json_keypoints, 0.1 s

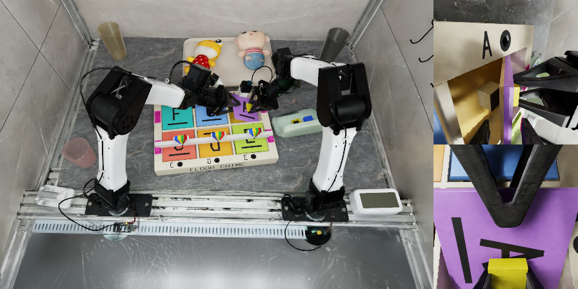R 361 -122 53, -6 58 -81, 99 13 2, 31. L 350 -55 71, 12 -84 -53, 8 -52 85, 27. Camera -197 -1 840, 45 1 -89, 2 -100 1
{"right": {"points": [368.8, -191.6, 150.0, 336.3, -124.7, 52.4, 386.4, -118.3, 53.2]}, "left": {"points": [335.2, 45.6, 134.5, 352.0, -67.5, 91.2, 348.2, -42.7, 50.9]}}

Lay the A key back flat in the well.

{"right": {"points": [368.8, -191.6, 150.0, 351.4, -122.8, 52.7, 371.2, -120.2, 53.1]}, "left": {"points": [335.0, 45.7, 134.5, 350.9, -60.3, 79.5, 349.3, -49.9, 62.5]}}
